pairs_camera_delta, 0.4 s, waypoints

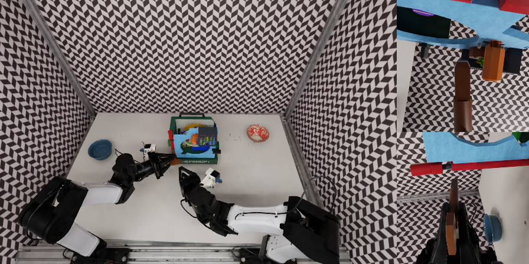R -60 153 751, -47 -56 68, 5 76 65, 35. L -98 101 797, 89 -34 30, -6 -74 -67, 9. Camera 870, 0 -64 -77

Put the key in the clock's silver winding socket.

R: position x=-17 y=-20 z=+10 rotation rx=+1.4 ry=-0.7 rz=+0.2 grip=+1 | L: position x=+0 y=+0 z=+0 grip=-9
